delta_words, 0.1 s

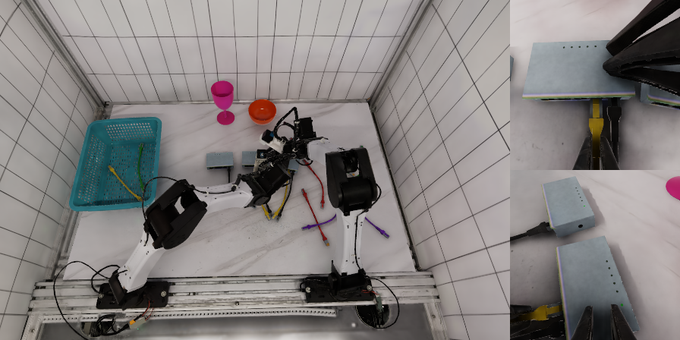R 50 878 540, -78 60 19, 25 1 97, 15. L 27 894 464, -1 71 71, 100 2 -1, 6. Camera 915, 1 88 48, 100 -1 0

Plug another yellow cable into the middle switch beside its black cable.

R right 3 down 12 near 2 tipnear 1 cw 1 tipright 2 open 1 L up 1 away 4 tipaway 0 close 6
